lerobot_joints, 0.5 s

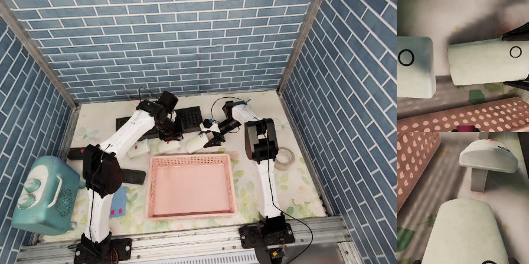R joints 7 141 111 -69 -59 -102, 421 -108 49, -19 85 -50, 98 22 0, 65. L joints -33 126 118 -65 16 -39, 391 -2 130, 9 -38 -92, 5 -92 39, 11. Camera -119 -46 904, 57 -4 -82, -9 -100 -1
{"right_j1.pos": 6.8, "right_j2.pos": 141.3, "right_j3.pos": 111.3, "right_j4.pos": -68.8, "right_j5.pos": -59.2, "right_j6.pos": -101.5, "right_grip.pos": 71, "left_j1.pos": -32.8, "left_j2.pos": 125.8, "left_j3.pos": 118.2, "left_j4.pos": -65.1, "left_j5.pos": 16.4, "left_j6.pos": -39.3, "left_grip.pos": 12}

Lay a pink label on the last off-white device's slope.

{"right_j1.pos": 6.8, "right_j2.pos": 141.3, "right_j3.pos": 111.3, "right_j4.pos": -68.8, "right_j5.pos": -59.2, "right_j6.pos": -101.5, "right_grip.pos": 63, "left_j1.pos": -33.4, "left_j2.pos": 130.3, "left_j3.pos": 125.5, "left_j4.pos": -65.7, "left_j5.pos": 18.5, "left_j6.pos": -40.2, "left_grip.pos": 7}
